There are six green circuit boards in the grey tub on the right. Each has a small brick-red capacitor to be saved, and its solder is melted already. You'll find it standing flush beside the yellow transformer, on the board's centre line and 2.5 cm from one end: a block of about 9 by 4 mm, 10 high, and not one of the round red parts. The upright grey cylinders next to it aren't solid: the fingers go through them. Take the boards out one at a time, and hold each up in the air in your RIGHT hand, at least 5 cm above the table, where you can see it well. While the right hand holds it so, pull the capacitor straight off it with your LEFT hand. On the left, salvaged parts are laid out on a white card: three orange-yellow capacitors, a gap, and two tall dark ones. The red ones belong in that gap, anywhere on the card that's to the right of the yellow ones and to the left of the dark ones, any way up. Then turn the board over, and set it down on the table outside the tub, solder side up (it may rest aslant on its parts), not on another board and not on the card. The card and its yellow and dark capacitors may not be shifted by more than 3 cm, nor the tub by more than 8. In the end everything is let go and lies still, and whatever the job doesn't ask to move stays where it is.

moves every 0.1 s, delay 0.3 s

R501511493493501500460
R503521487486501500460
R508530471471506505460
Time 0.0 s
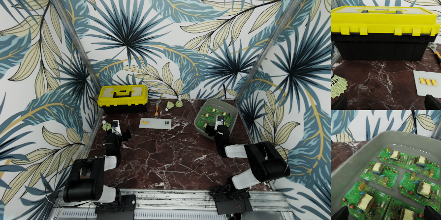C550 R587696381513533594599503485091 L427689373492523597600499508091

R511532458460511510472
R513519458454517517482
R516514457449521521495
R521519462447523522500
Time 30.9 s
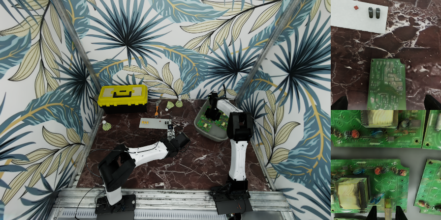C550 R589715402511598519585501447023 L509701353504575566599490506090

hold
hold
R499500500500499500476 L503497502500499494500
R499500500500499500476 L507495503500498489500
R499498500501499500492 L506488505500495481500
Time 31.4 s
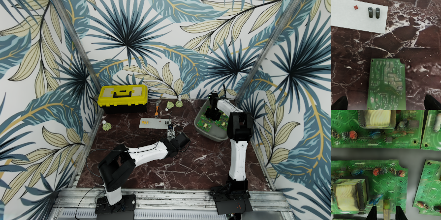C550 R589715402511598519585500447023 L509701353504575566599490506090

R499495500501499500493 L505480508501493474500
R499481498504499500493 L500471512501490467460
R499467496507499500493 L499466515501488462460
R500449498512500500493 L498464516501487458460
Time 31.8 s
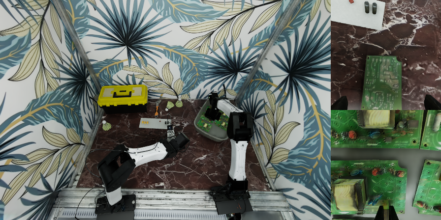C550 R590715402511598519585500447007 L511701352510576564598481508090

R500431503518500500493 L498462516501486455470
R492425510526499498493 L495461517501486453481
R485431511530498496493 L495458518501486452495
R469447504532496493493 L493457518502486452500
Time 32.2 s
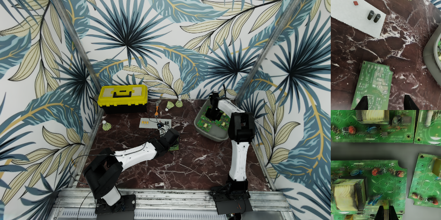C550 R590711401511597521585502447007 L507695356525570567584450521034

R454458500534495491493 L493456517503486453500
R440461493537493490493 L492459515503487456500
R434456492542493489493 L491460515503487458500
R430449489546493490493 L491465514503489464500
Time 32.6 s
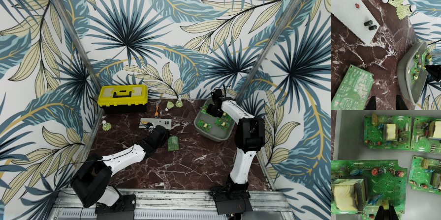C550 R584696399513589543587510452007 L502687361540557572551421535023

R427445488549492491493 L492469512503491468500
R426445485549492493493 L495476513503493477500
R427446482548492494493 L498483513502495483500
R432450481544492495493 L502489517502497490500
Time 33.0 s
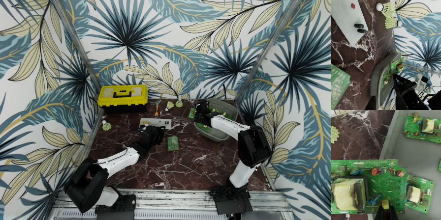C550 R560693390513572568595510471007 L498681365545543578515410541023

R437453480540492496493 L505497520501498494500
R449466482532494497493 L507500522500499497500
R458480482525496497493 L508495523501499497500
R475487487517498498493 L507489520503500497500
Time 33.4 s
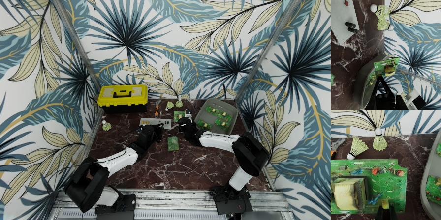C550 R534687382502541591600506495007 L496679368546537581500409542023

R486489491512500500493 L506490516503500497500
R497486496509502503493 L504491511503500498500
R501485498507503504493 L504490509503500498500
R502487497506503504493 L504489508503500498500
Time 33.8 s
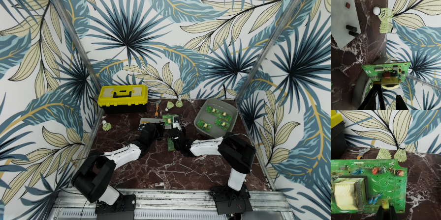C550 R519687377495524597600498506007 L498681372545539581499410544023

R502489497505502504493 L504489508503500498500
R502490497504502504493 L504490508503500498500
R501491496504502504493 L503492506503500498500
R501492497503501503493 L501495504
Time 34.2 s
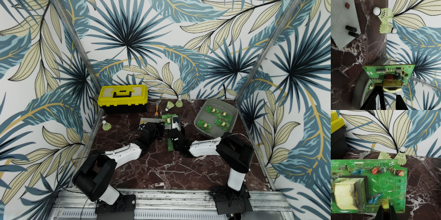C550 R518686377495521598600497505007 L498681373545539581499410544023

R501492498503501503493 L500498502
R501494500 L500499501
R501494500
R500496500
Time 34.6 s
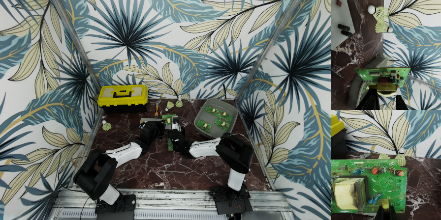C550 R518685376496519598600499504007 L499679375545536581497409542023

R500497500
R500498499
R500498499
R500498499
